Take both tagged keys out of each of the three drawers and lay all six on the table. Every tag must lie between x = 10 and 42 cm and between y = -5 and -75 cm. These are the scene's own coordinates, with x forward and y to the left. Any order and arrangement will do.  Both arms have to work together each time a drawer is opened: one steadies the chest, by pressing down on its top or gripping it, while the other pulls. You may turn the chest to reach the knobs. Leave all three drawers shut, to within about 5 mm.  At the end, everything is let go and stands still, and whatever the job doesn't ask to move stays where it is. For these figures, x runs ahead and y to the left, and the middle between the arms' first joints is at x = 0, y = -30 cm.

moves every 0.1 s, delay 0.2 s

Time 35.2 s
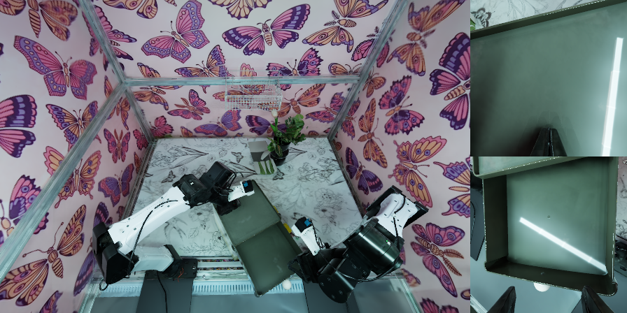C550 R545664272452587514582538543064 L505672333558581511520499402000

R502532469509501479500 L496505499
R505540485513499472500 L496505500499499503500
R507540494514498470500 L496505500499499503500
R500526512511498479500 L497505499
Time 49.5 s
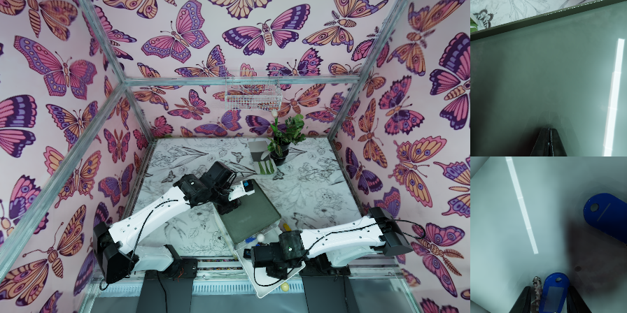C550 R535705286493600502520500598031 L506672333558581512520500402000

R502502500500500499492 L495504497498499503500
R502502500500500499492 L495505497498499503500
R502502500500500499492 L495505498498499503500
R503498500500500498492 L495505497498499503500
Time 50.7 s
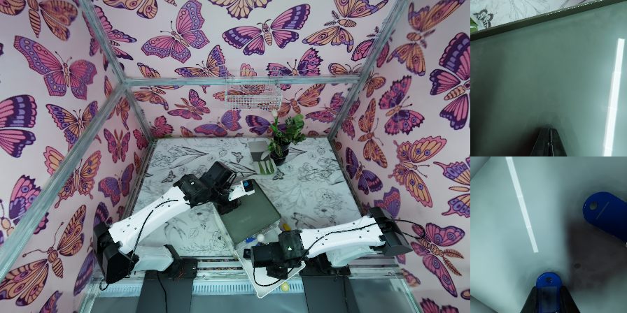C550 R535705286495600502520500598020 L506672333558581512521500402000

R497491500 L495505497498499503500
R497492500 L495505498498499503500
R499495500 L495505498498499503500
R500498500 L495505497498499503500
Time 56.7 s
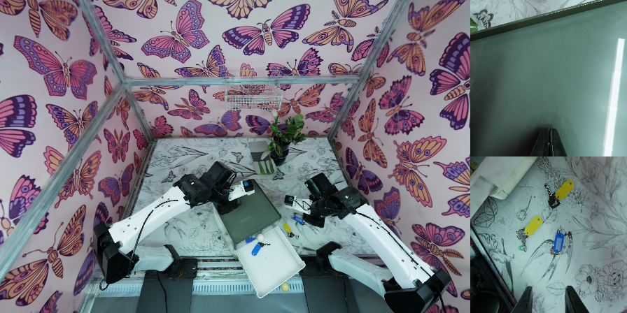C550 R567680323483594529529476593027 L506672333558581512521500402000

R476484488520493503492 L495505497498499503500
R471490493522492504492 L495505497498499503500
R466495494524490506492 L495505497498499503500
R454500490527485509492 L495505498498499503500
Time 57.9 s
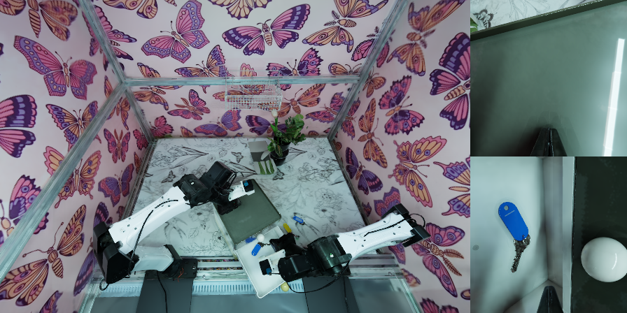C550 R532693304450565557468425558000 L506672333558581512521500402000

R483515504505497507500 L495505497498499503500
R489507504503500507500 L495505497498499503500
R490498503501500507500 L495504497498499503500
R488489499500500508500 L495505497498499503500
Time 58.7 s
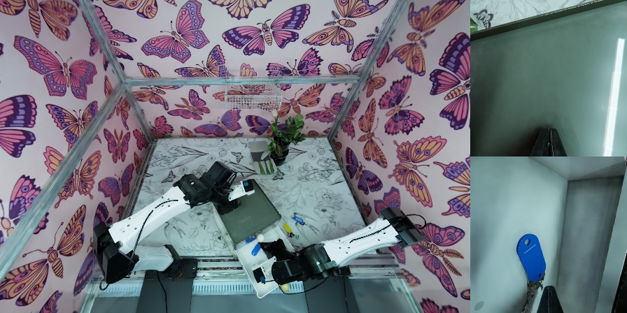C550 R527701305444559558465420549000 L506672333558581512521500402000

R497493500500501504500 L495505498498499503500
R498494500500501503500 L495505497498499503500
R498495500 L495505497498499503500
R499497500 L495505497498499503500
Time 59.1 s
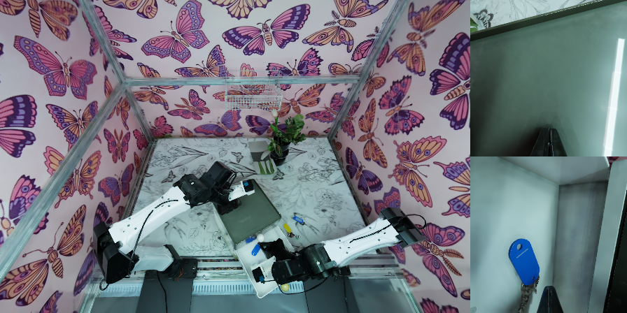C550 R526700305443557558469419549000 L506672333558581512521500402000

R499498500 L495505497498499503500
R499498499 L495505497498499503500
R499498499 L495505497498499503500
R499498499 L495505497498499503500
L495505497498499503500
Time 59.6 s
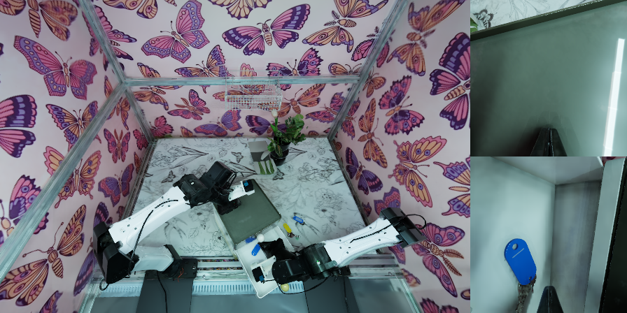C550 R526699305442557559469418549000 L506672333558581512521500402000

L495505498498499503500
L495504498498499503500
L495504497498499503500
R495502503500498500500 L495505497498499503500
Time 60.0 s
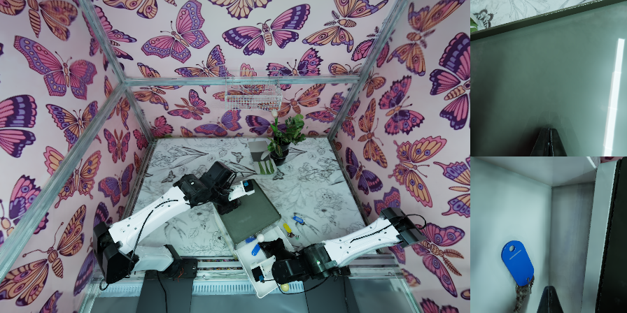C550 R525699305442556559470418549000 L506672333558581512521500402000

R489502507500497501500 L495505497498499503500
R488506510499497501500 L495505497498499503500
R490513510499497500500 L495505497498499503500
R495521504499497498500 L495505497498499503500
R499525500499497498500 L495505497498499503500
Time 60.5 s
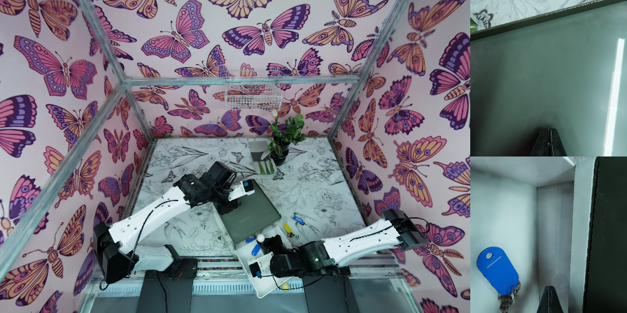C550 R523698309442554560474417550000 L506672333558581512521500402000

R502526497499497497500 L495505497498499503500
R505527497499497496500 L495505497498499503500
R504522497499497496500 L495505497498499503500
R503516497499497497500 L495505497498499503500
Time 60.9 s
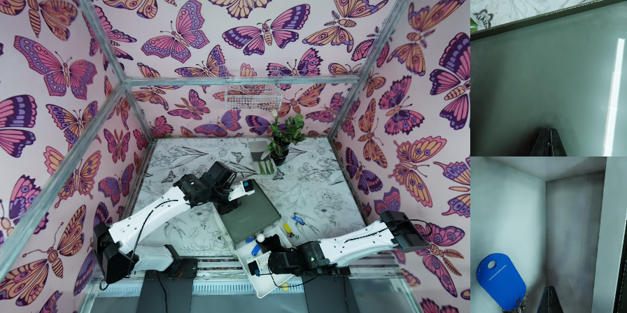C550 R523704310442555560473418550000 L506672333558581512521500402000

R506514495497497494500 L495505498498499503500
R512517492495497490500 L495505498498499503500
R515517490493498487500 L495505497498499503500
R515513489492498487500 L495505497498499503500
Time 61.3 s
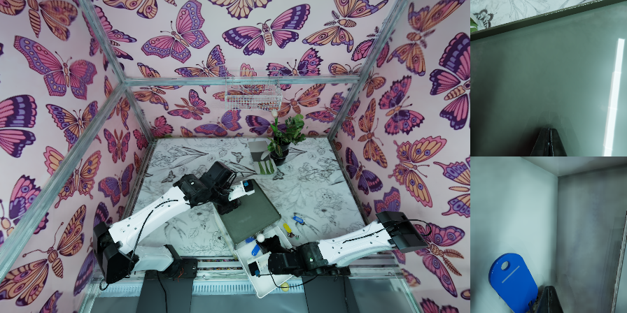C550 R524705309444558560471419551000 L506672333558581512521500402000

R516513487491498486500 L495505497498499503500
R517513486491498486500 L495505497498499503500
R518514485490498485500 L495505497498499503500
R519514485490498485500 L495505497498499503500
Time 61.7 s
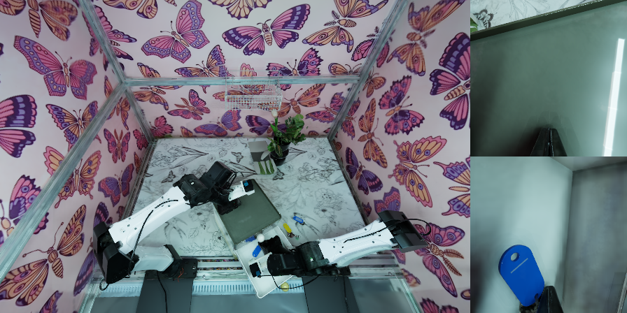C550 R526705307448564556466424555000 L506672333558581512521500402000

R520513484489498484500 L495505497498499503500
R521514483489498483500 L495505497498499503500
R522514482488498481500 L495505498498499503500
R523514482487498481500 L495505498498499503500
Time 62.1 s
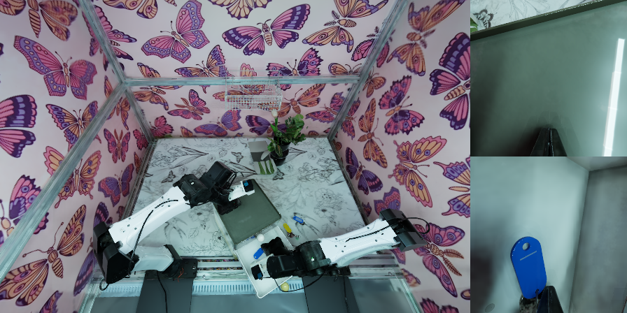C550 R529705303455574550458433562000 L506672333558581512521500402000

R525514481486498480500 L495505497498499503500
R526514480486498479500 L495504497498499503500
R523512481487498481500 L495505497498499503500
R519509482488498483500 L495505497498499503500
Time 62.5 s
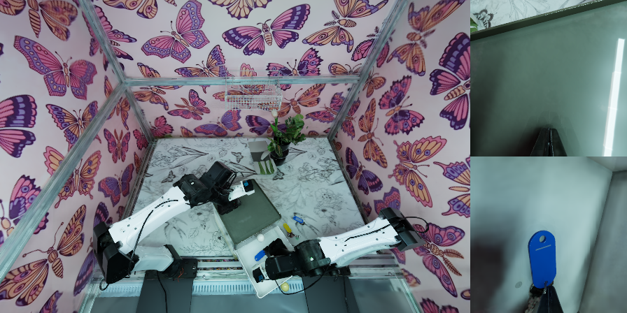C550 R532705300463583542452444567000 L506672333558581512521500402000

R516509486491498487500 L495505497498499503500
R514509490494498489500 L495505497498499503500
R514503493496498490500 L495505498498499503500
R514495494496497490500 L495505497498499503500
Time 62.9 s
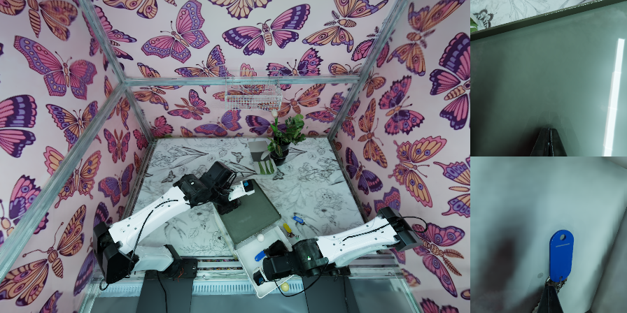C550 R534705296470589535447454571000 L506672333558581512521500402000

R508489490492495492514 L495505497498499503500
R505488485487493492507 L495505497498499503500
R504495479478491493513 L495505497498499503500
R503501474469489494508 L495504497498499503500
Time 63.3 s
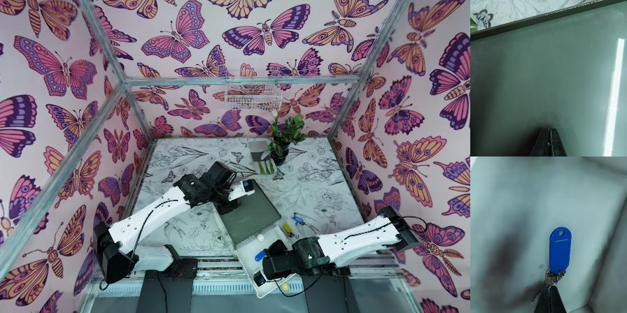C550 R533699294471591529445459573009 L506672333558581512521500402000

R504506472465488495521 L495505497498499503500
R503505470464487496514 L495505498498499503500
R501504474468489497519 L495504498498499503500
R500504480473492498512 L495505497498499503500
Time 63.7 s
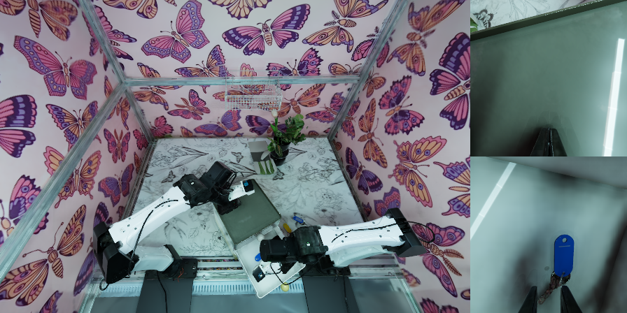C550 R533700292472596502442482580032 L506672333558581512521500402000

R502505484481493497506 L495505497498499503500
R503504485487494498500 L495505497498499503500
R503502485490494499500 L495505497498499503500
R503502488492495499500 L495505497498499503500
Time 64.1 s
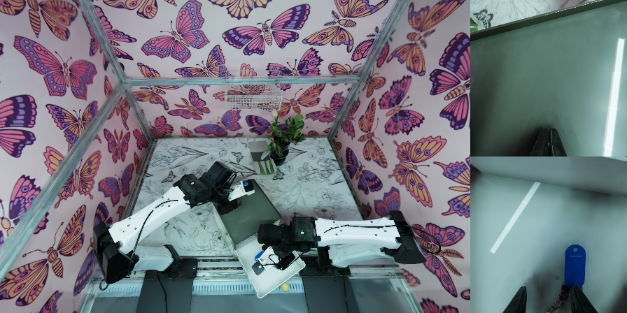C550 R532700290473595488441494580041 L506672333558581512521500402000

R503502490494495498500 L495505497498499503500
R504503491494496498500 L495505497498499503500
R503503493495497498500 L495505497498499503500
R503502495497498499500 L495505498498499503500
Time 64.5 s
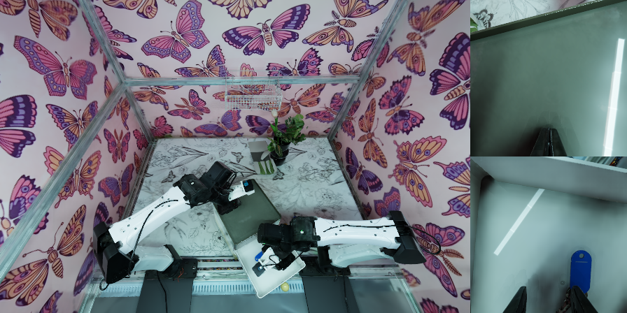C550 R532700288473595483439496579041 L506672333558581512521500402000

R503502497 L495505498498499503500
R503502498 L495505497498499503500
R503502499 L495505497498499503500
R503502500 L495505497498499503500
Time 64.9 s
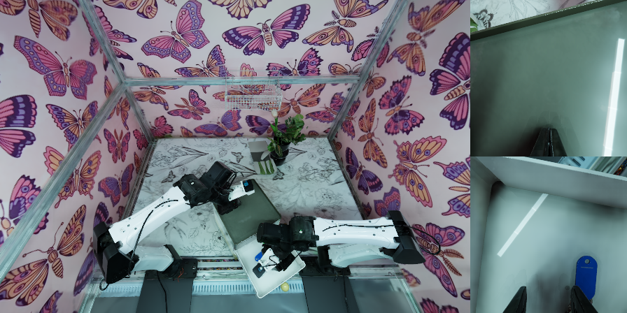C550 R532700287473594481437498578041 L506672333558581512521500402000

R503502500 L495505497498499503500
R503502500 L495505497498499503500
R502502500 L495505497498499503500
R502502500 L495505497498499503500
R501502501 L495505497498499503500
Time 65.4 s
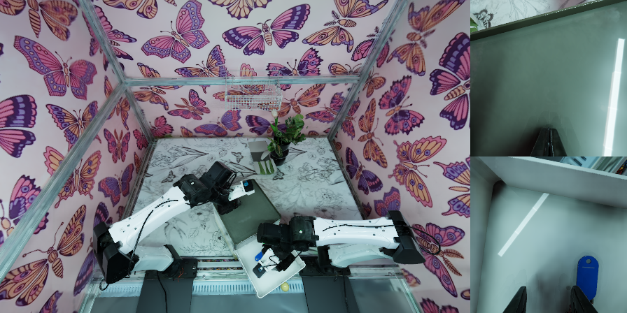C550 R532700287474594481437498578041 L506672333558581512521500402000

L495504498498499503500
L495505498498499503500
L495505497498499503500
R497500513513504502495 L495505497498499503500
R494499526526508504495 L495505497498499503500
R492496531534509508492 L495505497498499503500
R489491533537510511492 L495505497498499503500
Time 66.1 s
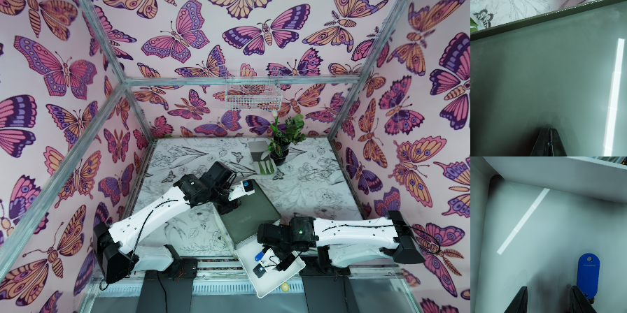C550 R533702289475596488438493578037 L506672333558581512521500402000

R488489533536510513492 L495505497498499503500
R486487532536510513492 L495505497498499503500
R485488530534508513492 L495505497498499503500
R483488527532506514492 L495505498498499503500
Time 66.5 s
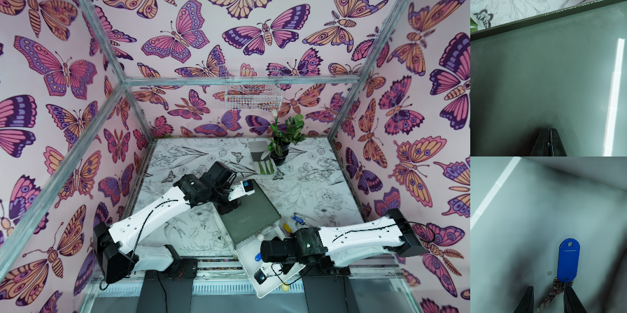C550 R532701295469592525441461570024 L506672333558581512521500402000

R482495525522505511492 L495505497498499503500
R482500523512504508492 L495505497498499503500
R486504516506503507492 L495505497498499503500
R490506511504503507494 L495505497498499503500
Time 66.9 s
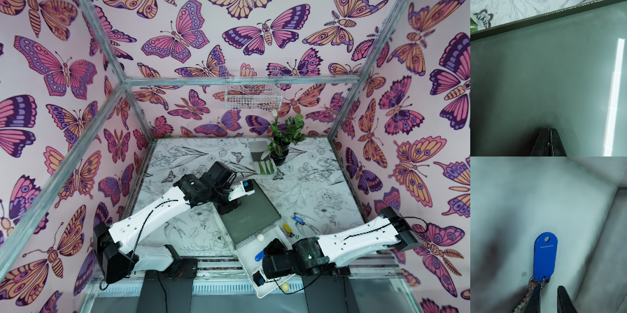C550 R530703301465584542444446563012 L506672333558581512521500402000

R495509505503501505495 L495505497498499503500
R498511503503501503495 L495505497498499503500
R499510501501500501495 L495505498498499503500
R500508500 L495505498498499503500
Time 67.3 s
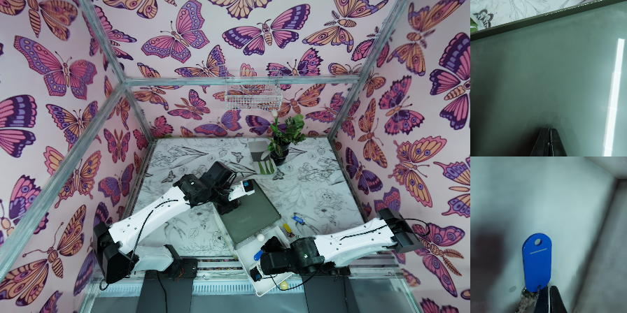C550 R529705303462580546448440561000 L506672333558581512521500402000

R507509493496501496500 L495505497498499503500
R515511488493503493500 L495505497498499503500
R517510484490503491506 L495505497498499503500
R519510481489503489500 L495505497498499503500
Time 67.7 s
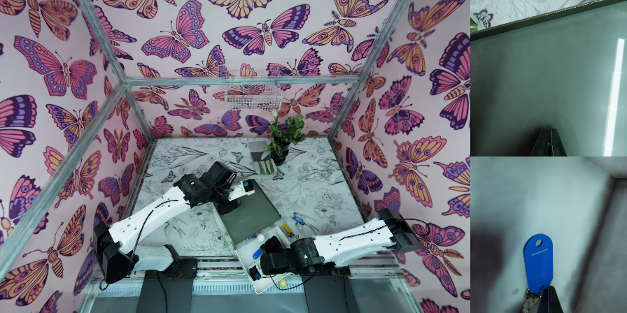C550 R529705303462580546450440563000 L506672333558581512521500402000

R520510480488503488500 L495505497498499503500
R521510479488503488500 L495505497498499503500
R519509479488503489500 L495505497498499503500
R517508479489502490500 L495505497498499503500
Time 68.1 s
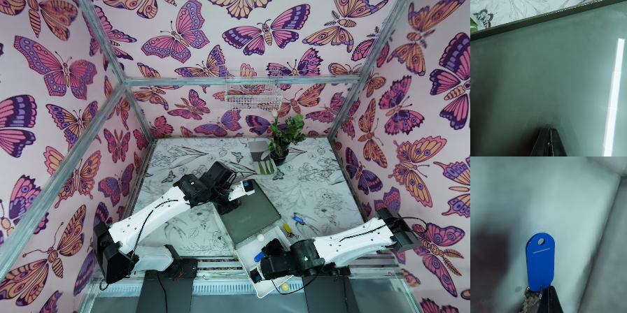C550 R531705299467584542449446567000 L506672333558581512521500402000

R515508483491501492500 L495504498498499503500
R513508487493501493500 L495505498498499503500
R512501491494500492500 L495505497498499503500
R513494492494500491500 L495505497498499503500
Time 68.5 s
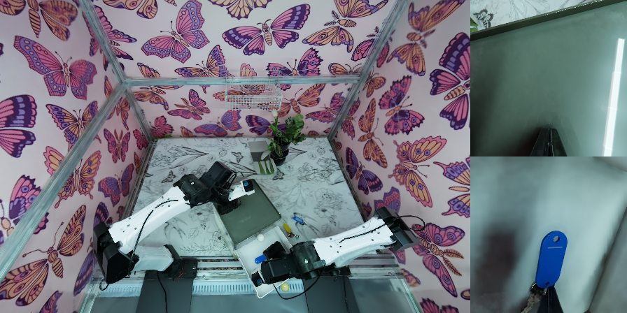C550 R533705296470587539448451570000 L506672333558581512521500402000

R510489489491498491514 L495505497498499503500
R503483488490498495506 L495505497498499503500
R494484482481497498512 L495505497498499503500
R489488477473496499508 L495505497498499503500
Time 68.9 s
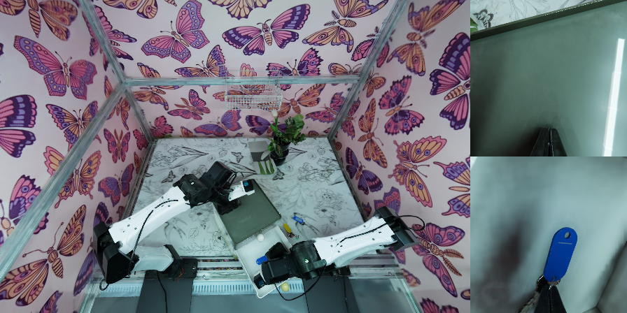C550 R535703292477593529444462574008 L506672333558581512521500402000

R488493476469497499522 L495505498498499503500
R488494474467496499516 L495505497498499503500
R488496481472498500520 L495505497498499503500
R487495488477499501512 L495505497498499503500
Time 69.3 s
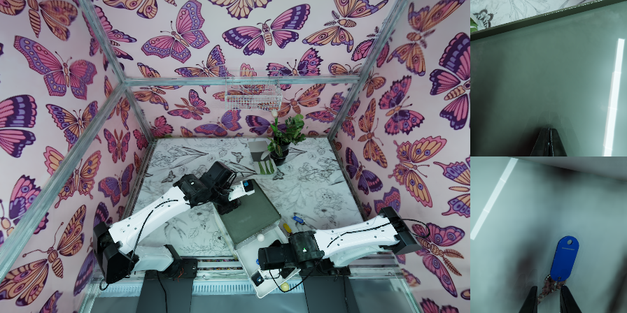C550 R533702289480598504445486582033 L506672333558581512521500402000

R489494491485499502506 L495505497498499503500
R489492492491498503500 L495505497498499503500
R490491493495497504500 L495505497498499503500
R490491496497498504500 L495505498498499503500
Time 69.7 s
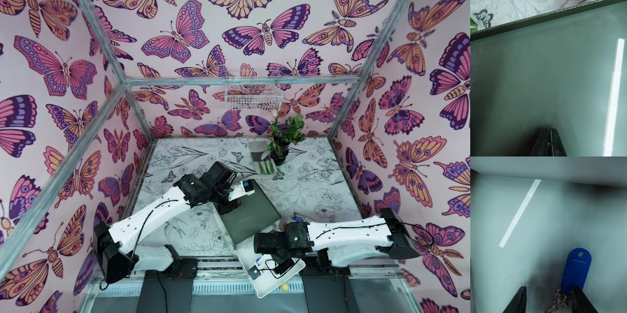C550 R533703287482598490445499584041 L506672333558581512521500402000

R491492497498499504500 L495504498498499503500
R491492498499499504500 L495505497498499503500
R493494499499499503500 L495505497498499503500
R495496500 L495505497498499503500
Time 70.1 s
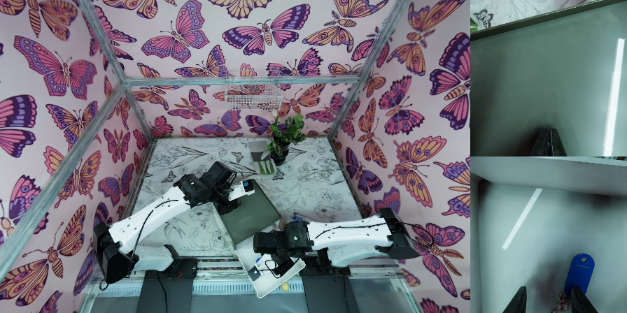C550 R531701286480597488444499583041 L506672333558581512521500402000

R497498500 L495505497498499503500
R498500501 L495505497498499503500
L495505497498499503500
L495505498498499503500
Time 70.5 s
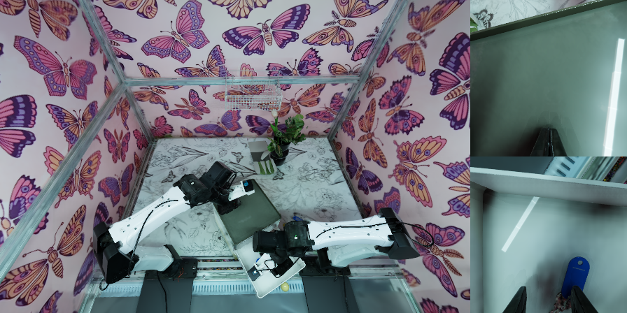C550 R531701286479597487444499583041 L506672333558581512521500402000

L495505497498499503500
L495505497498499503500
L495505497498499503500
R495498501498510507500 L495505497498499503500
R490497502495519513500 L495505497498499503500
R490497504493525517505 L495505497498499503500
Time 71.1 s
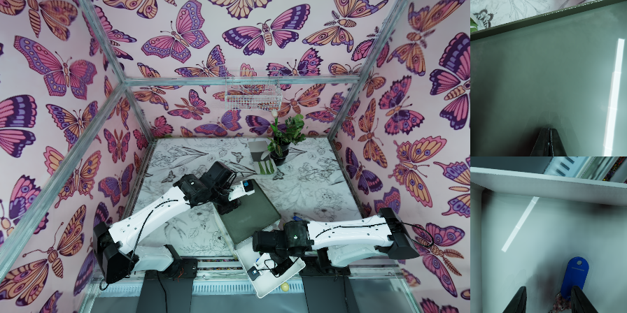C550 R530701286476596487446498584041 L506672333558581512521500402000

R493498504492527518505 L495505497498499503500
R493499505492528518506 L495505498498499503500
R493499506492528519500 L495505498498499503500
R492498507493527519500 L495504497498499503500
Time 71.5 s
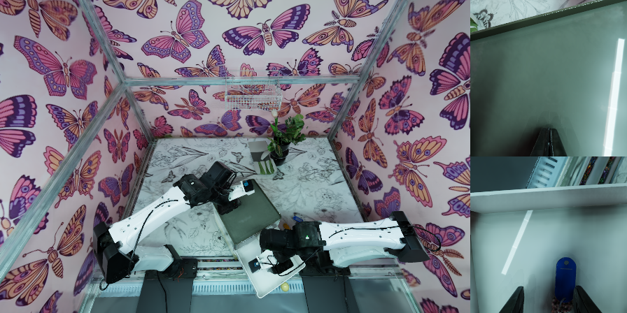C550 R529700287459590489465496594047 L506672333558581512521500402000

R491498509494525518500 L495505497498499503500
R491500514496521514500 L495505497498499503500
R492504518497516510500 L495505497498499503500
R493504516499511506500 L495505497498499503500
